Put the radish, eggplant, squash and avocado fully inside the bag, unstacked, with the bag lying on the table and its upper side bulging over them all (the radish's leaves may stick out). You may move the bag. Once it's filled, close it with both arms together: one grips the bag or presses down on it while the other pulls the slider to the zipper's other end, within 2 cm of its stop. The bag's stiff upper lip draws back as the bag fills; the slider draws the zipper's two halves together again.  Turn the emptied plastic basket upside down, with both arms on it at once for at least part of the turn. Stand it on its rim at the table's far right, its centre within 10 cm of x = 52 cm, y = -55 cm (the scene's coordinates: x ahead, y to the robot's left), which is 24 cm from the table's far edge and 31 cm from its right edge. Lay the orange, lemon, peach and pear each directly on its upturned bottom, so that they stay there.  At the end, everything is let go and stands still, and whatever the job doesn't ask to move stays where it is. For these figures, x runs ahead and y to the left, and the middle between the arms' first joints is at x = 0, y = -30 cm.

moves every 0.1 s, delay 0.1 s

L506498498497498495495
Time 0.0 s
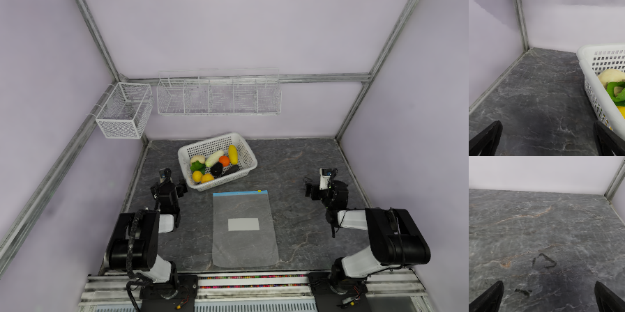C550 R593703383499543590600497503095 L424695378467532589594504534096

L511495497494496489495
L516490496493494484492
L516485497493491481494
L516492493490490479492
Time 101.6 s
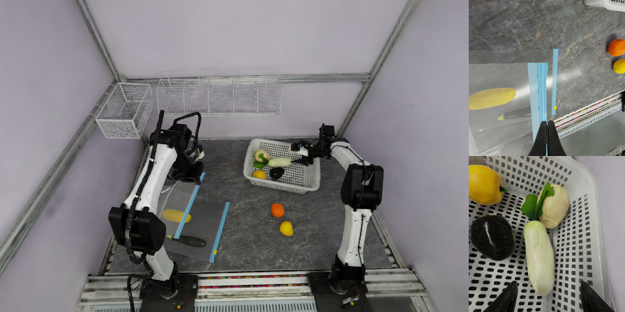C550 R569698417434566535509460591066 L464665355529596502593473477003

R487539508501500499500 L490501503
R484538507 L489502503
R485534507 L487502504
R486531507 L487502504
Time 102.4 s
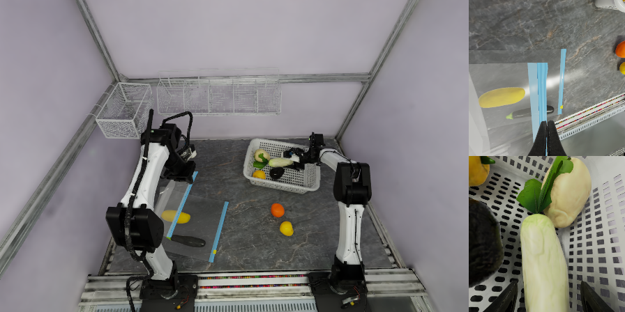C550 R564713420432565535507459591065 L457665356528596503594473479003

R494512501499502498492
R495512500498502498492
R497509500499502498492 L500500502
R498507500499502498492 L500499502
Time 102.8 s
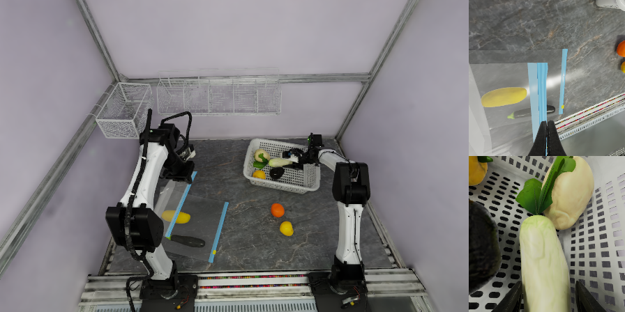C550 R563714420432565535507459591053 L456665356528596502594473478003

R498507500499502498492 L501500502
R499507500499502498492
R499507500499502498492
R499506499499502498492
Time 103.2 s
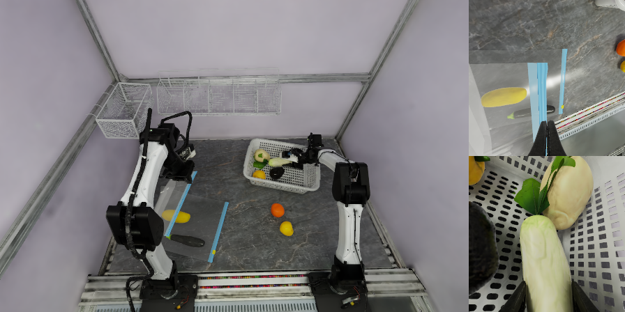C550 R562714421433565535508458591046 L456665357529596502593473477003

R500506498499501499492
R500505498498501498495
R501505497498501498495
R503493495498500498506
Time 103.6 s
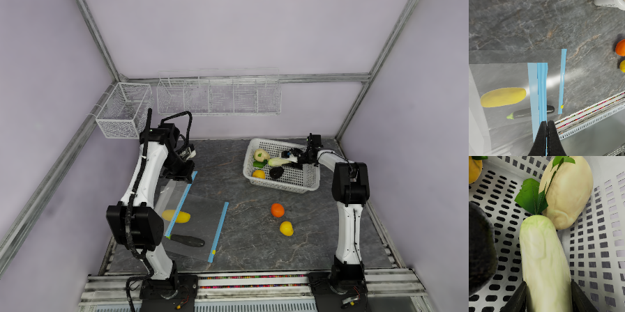C550 R562714421433565536508458590045 L457665357529596502593472477003

R505483494
R506476493
R506475493
R507470494
R507466496
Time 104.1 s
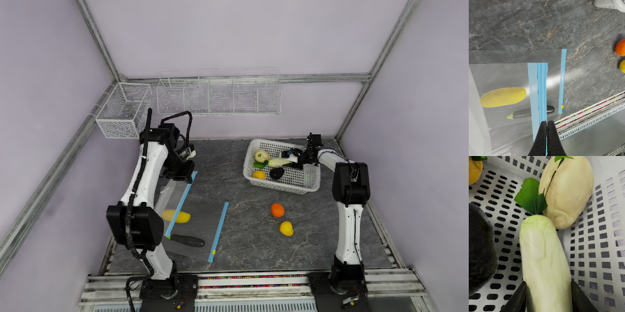C550 R562714420434567535508461592045 L457665357529596502593472477003

R507463497
R507460499504499501500
R506458501505499501500
R506455504507499501500
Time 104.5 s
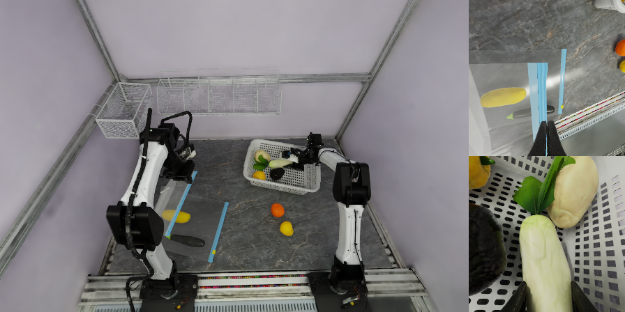C550 R563714417435570531508466594045 L457665357529596502593472477003

R506453506508499502500
R506450507509498502500
R504450508510498502500
R504452509511498502500
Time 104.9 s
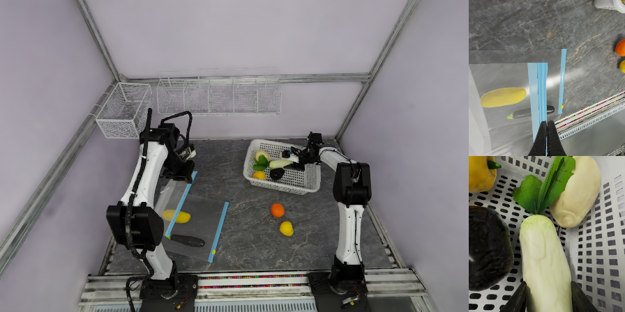C550 R563712416436571529508468594045 L457665357529596502593472477003

R504455508510498502500
R504458508510498503500
R504458509510499503500
R504459509510499503500
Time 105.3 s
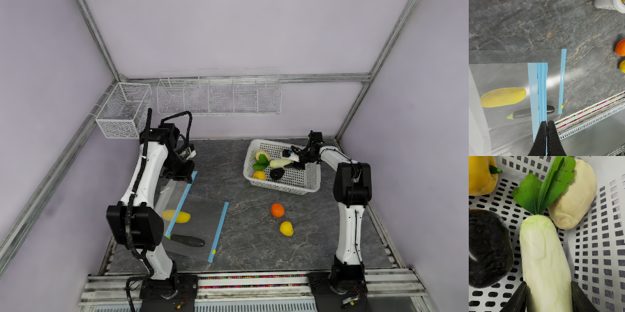C550 R563711416436571530508468594045 L457665357529596502593472477003

R504462508510499503500
R502471506508498503500
R499487502503498503500
R497501500
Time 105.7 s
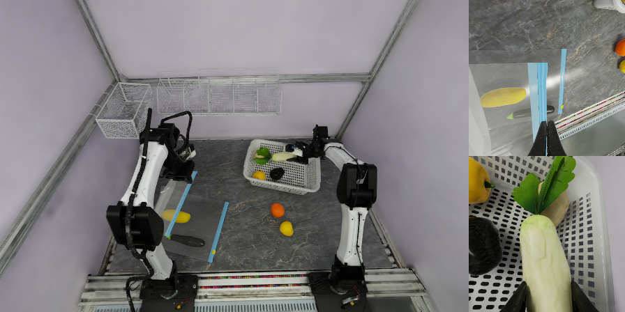C550 R565699419435566537508458590045 L457665357529596502593472477003

R497508497
R498510497
R498510498
R499510498
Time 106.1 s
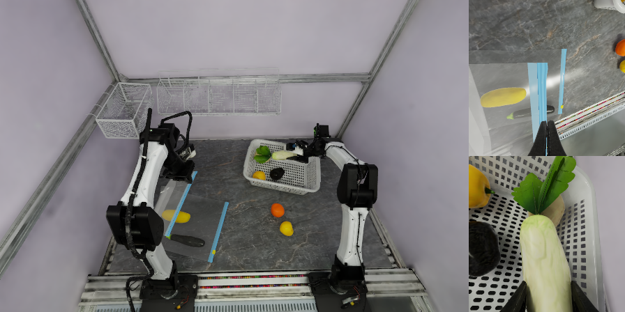C550 R564698419434565536507458590045 L457665357529596502593472477003

R499510499
R500510499
R500509499
R500508499
R500506499
R500503500
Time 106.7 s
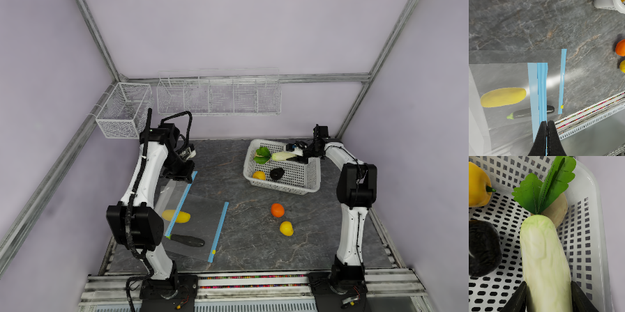C550 R564700419434566535507459591045 L457665357529596502593472477003

hold
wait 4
R490493492500501499500
R479487484
R471479477500503498500
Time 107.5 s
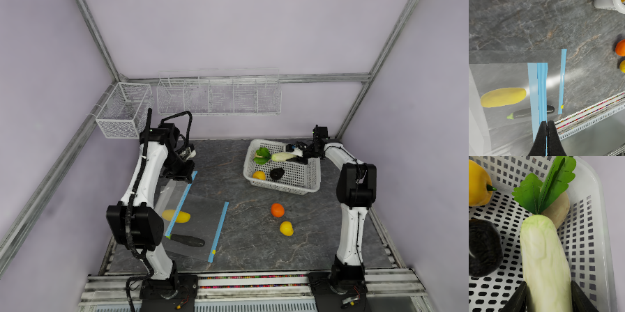C550 R564702418433567533508462592045 L457665357529596502593472477003

R474468485504502497500
R474454490508503497500
R477454490509505497500
R475460483506506496500
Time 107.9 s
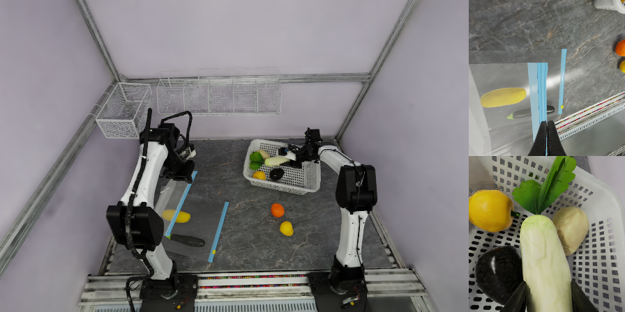C550 R554698409434568531507464593045 L457665357529596502593472477003

R481468488505505497500
R479467489505505497500
R479467487505506497500
R477465482505506497500
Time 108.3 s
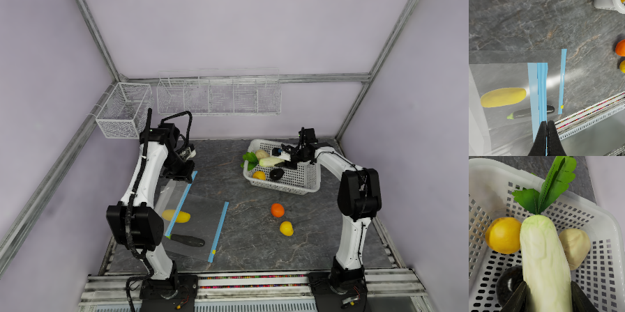C550 R546693403436570532508465593045 L457665357529596502593472477003

R480466487506505498500
R479464488506505498500
R480465488506507498500
R476465482505507497500
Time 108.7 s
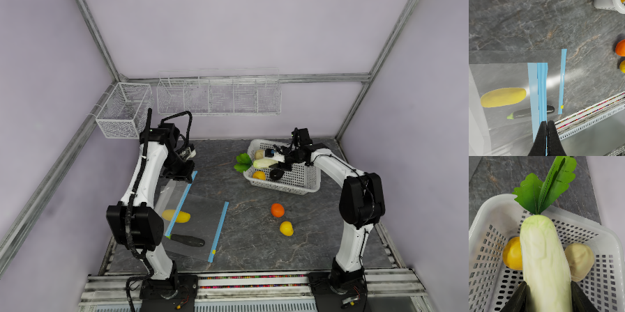C550 R538687397438571533508464593045 L457665357529596502593472477003

R481469485505505498500
R480469485505506499500
R481474483504507499500
R476475478504508498500
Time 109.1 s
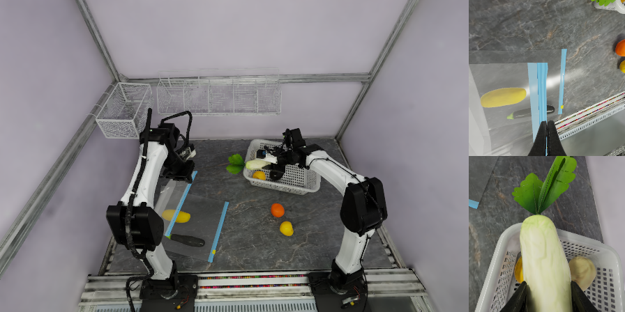C550 R529683391440572534509464593045 L457665357529596502593472477003

R480475483505506499500
R479478484506506501500
R479482485506508502500
R474486482506508502500
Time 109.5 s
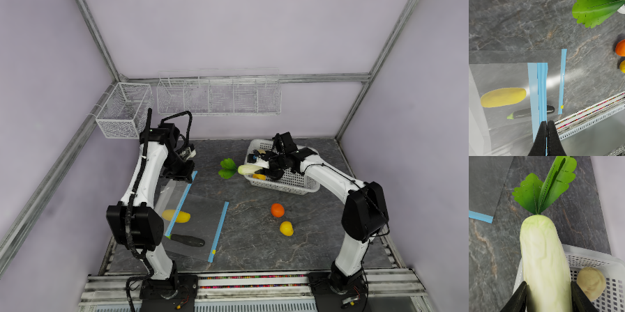C550 R521682384441574533508465593045 L457665357529596502593472477003

R478481488508507503500
R477482491509507505500
R477485492510508507500
R472489489510508508500
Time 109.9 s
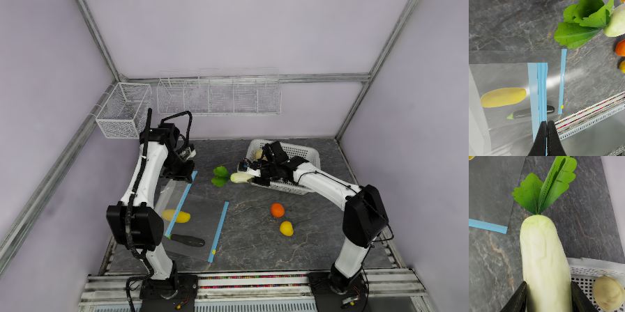C550 R513685376442575533510467594045 L457665357529596502593472477003

R476485493510507507500
R475483495510507508500
R474482497511508509500
R470488492511508510500
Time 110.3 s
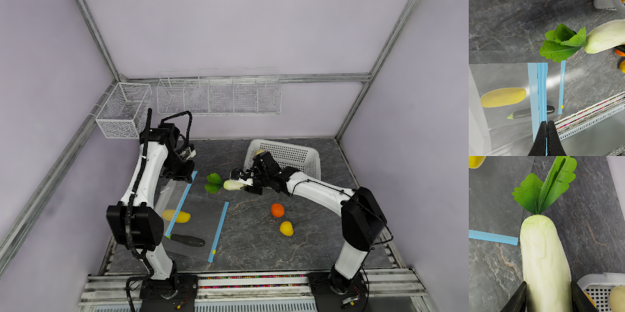C550 R505690369442574534512466593045 L457665357529596502593472477003

R475486494510507509500
R473486495510507510500
R472487497510508510500
R468494493509508510500
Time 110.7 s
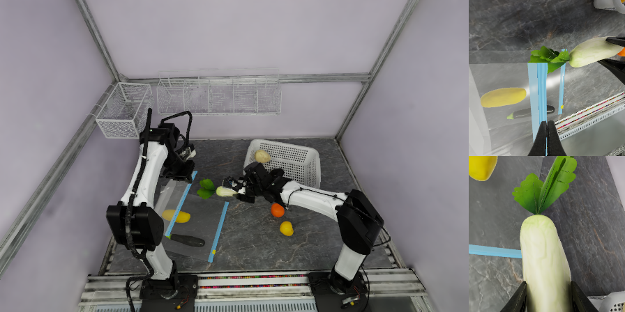C550 R498693363440571537515464592045 L457665357529596502593472477003

R473494495508507509500
R472499496507507508500
R471500498507509509500
R465502495507509510500
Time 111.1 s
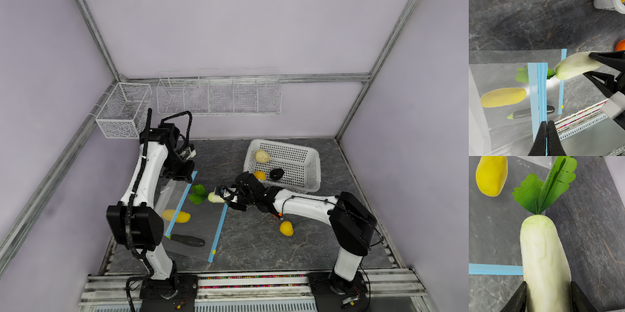C550 R489696357438568539518463591045 L457665357529596502593472477003

R472498496507507509500
R471498502507507508500
R468497509507508508500
R462498511507507509500
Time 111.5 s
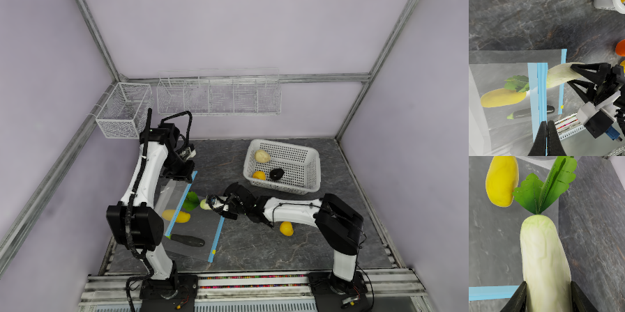C550 R481703352438567540519464591045 L457665357529596502593472477003

R454495514507506509500
R450489517508505510500
R451484521508506511500
R452484522508505510500
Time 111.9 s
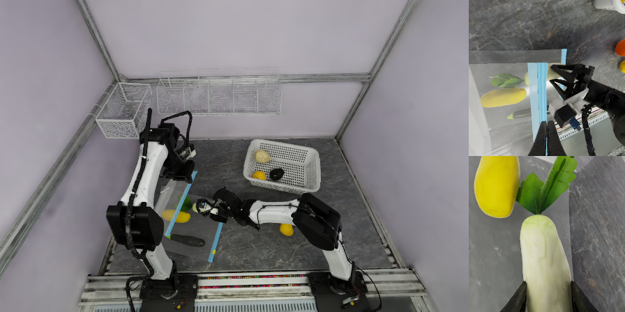C550 R470712352438567541521464591045 L457665357529596502593472477003

R455485520507505509500
R463483516506505508500
R470484513505505506500
R475485511505504505500
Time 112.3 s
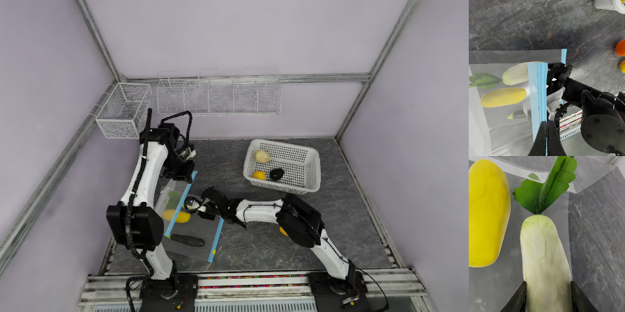C550 R458714356436564543523463590045 L457665357529596502593472477003

R475486512505504505500
R478487511505504504500
R484487508504504504500
R489488507504504504500
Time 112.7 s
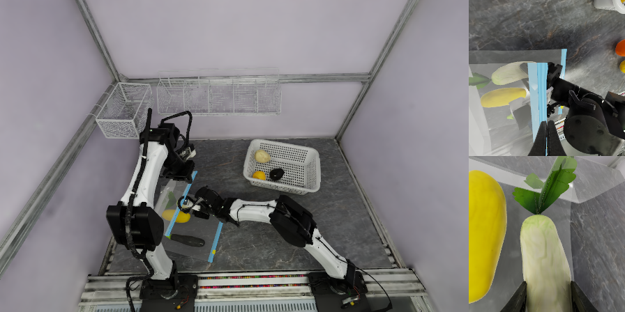C550 R452715358436563543523462590045 L457665357529596502593472477003

R491489506504504504500
R491491506505504504500
R491494506505504504500
R492496506504504504500
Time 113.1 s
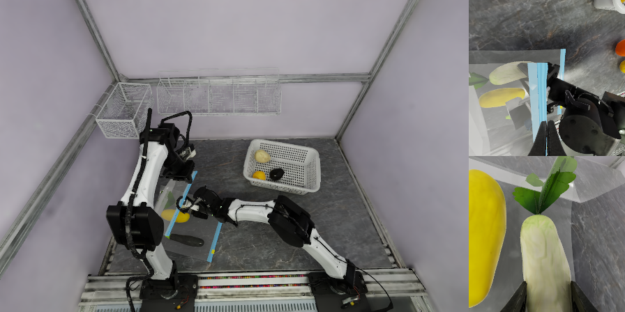C550 R451716358436563544523462590045 L457665357529596502593472477003

R492498506504504504500
R493498506504504503500
R495498505503504503500
R496498505503504502500
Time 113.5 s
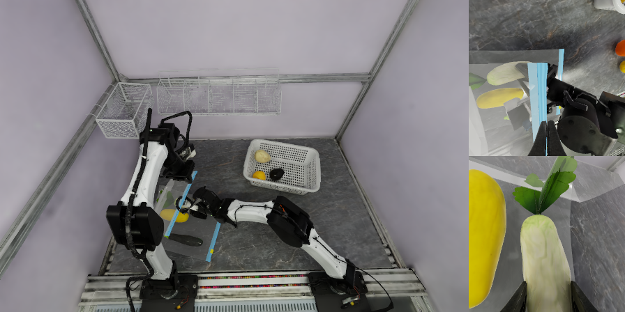C550 R449716359435562544524462589045 L457665357529596502593472477003

R497498505503504502500
R497498505503504502500
R497498505503504502500
R497498504503504502500
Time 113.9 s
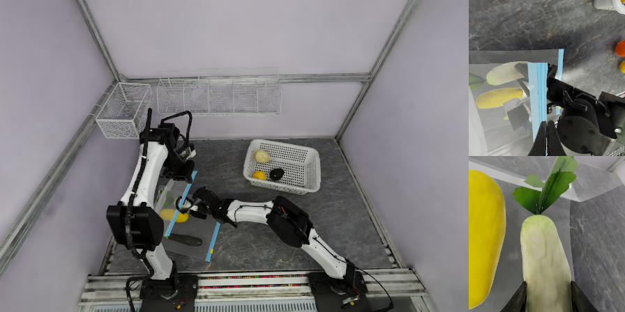C550 R449715359435561545525461589045 L457665357529596502593472477003

R499498504502503501500
R500498504
R501498503
R501498503
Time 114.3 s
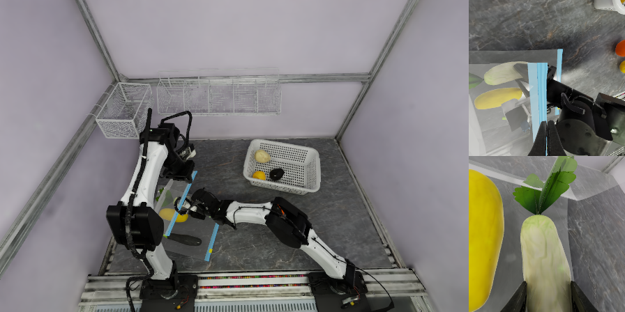C550 R448715359435560547527460588045 L457665357529596502593472477003

R501499503
R501499503
R501499502
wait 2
R500499500500500500519
R500499500500500500519
R499498499500499500512
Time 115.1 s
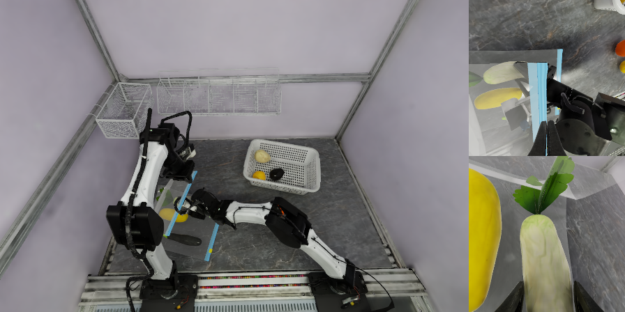C550 R448716360436560548528459587063 L457665357529596502593472477003

R498495499
R498493499
R498493499
R511488495
R525483492
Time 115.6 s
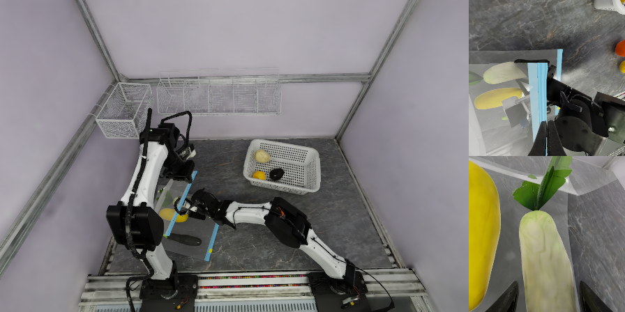C550 R449717359437561548528460587063 L457665357529596502593472477003

R535479489
R539470490
R537462494502499504500
R534456494503499506500
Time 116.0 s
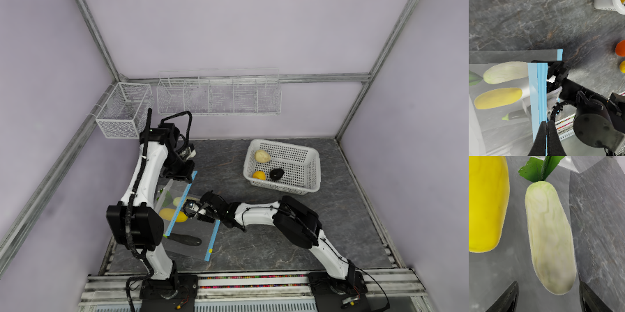C550 R461717356439564547526460588063 L457665357529596502593472477003

R537446496503497504500
R541439497503495502500
R542437503502491496500
R542440507501488489500
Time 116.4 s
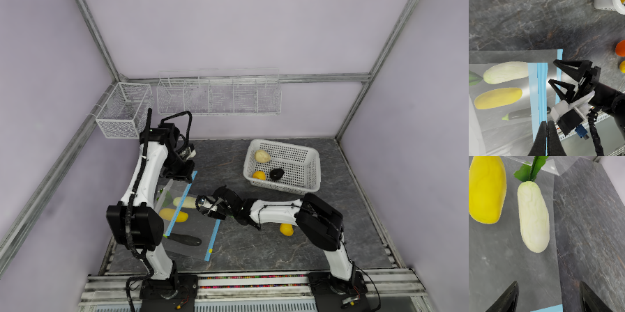C550 R474700356438562547525459588063 L457665357529596502593472477003

R541458509499486487505
R541472508497486486505
R542482505495486487500
R543487504495487490500
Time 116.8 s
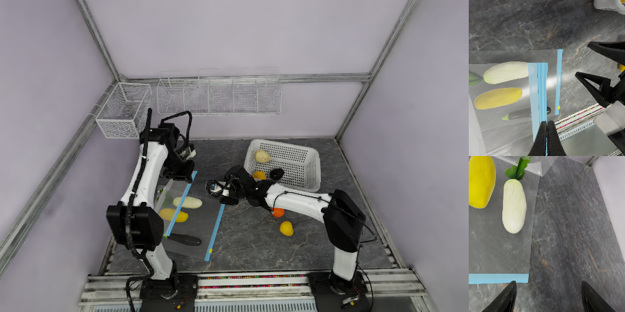C550 R485689363441568543515457589068 L457665357529596502593472477003

R542486505495487494500
R542485505495488496500
R540485507496488498500
R539485507496488499500
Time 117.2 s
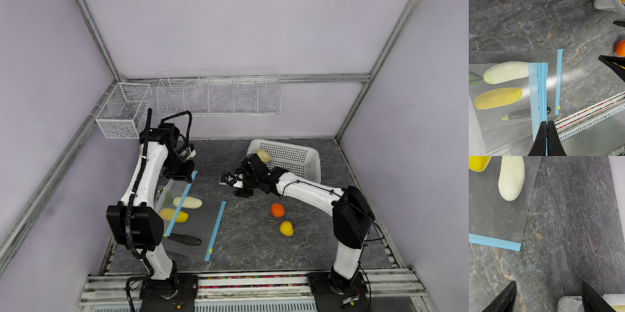C550 R501689370445576534504462593068 L457665357529596502593472477003

R538486507496488500500
R537486506496489501506
R537486506496489501506
R536488505495489501500
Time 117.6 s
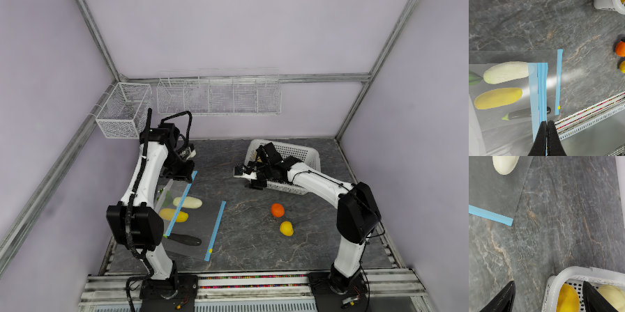C550 R512688376445578528500466594072 L457665357529596502593472477003

R536489505495488500500
R536494505494488500500
R536502504492488499500
R537509502490488498500
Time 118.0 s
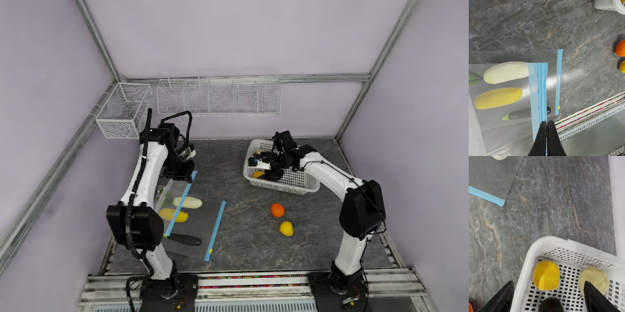C550 R525683384443578526495465594073 L457665357529596502593472477003

R537510501489489498500
R537508501489489499500
R536507500489489500506
R536509500489489501506
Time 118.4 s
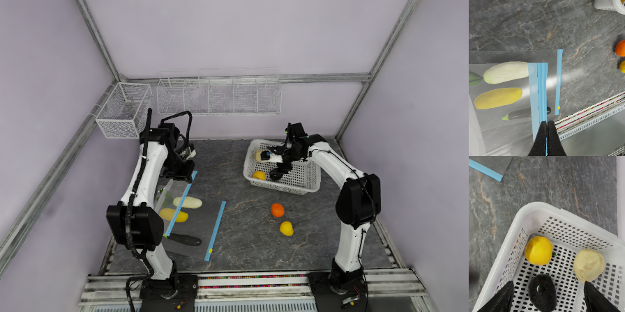C550 R538684391445581519489470595075 L457665357529596502593472477003

R535511498488489501500
R533518496489489503500
R531523495489489505500
R527525493489489507500
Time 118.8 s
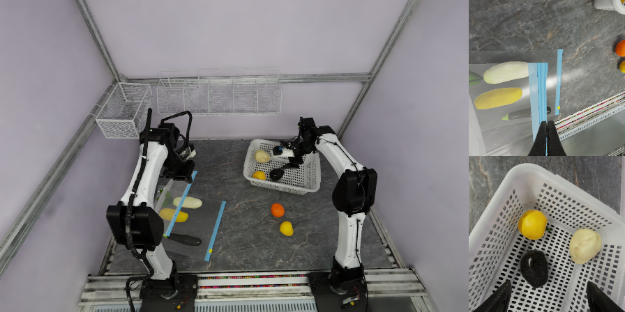C550 R552686398445582513483474595079 L457665357529596502593472477003

R516518491490491507500
R508516489492492508505
R503514487493492508505
R501513489493493509500
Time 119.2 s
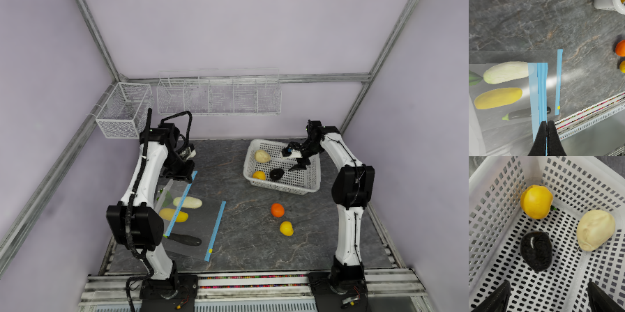C550 R560693401443582508479476595082 L457665357529596502593472477003

R501515490493494509500
R503514490493496508500
R502510489493497508500
R500507489493497507500
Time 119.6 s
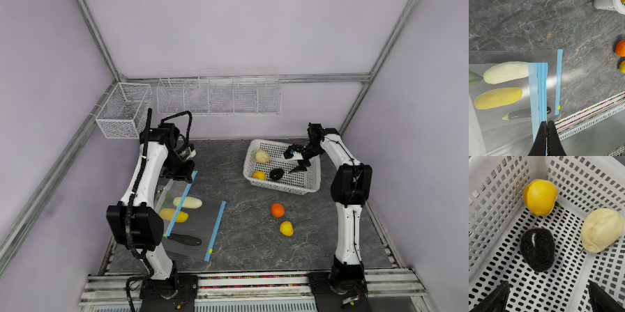C550 R562698402440580505475476594083 L457665357529596502593472477003

R499508489493497507500
R499508489493497507500
R500509488492498507500
R499506488493498507500
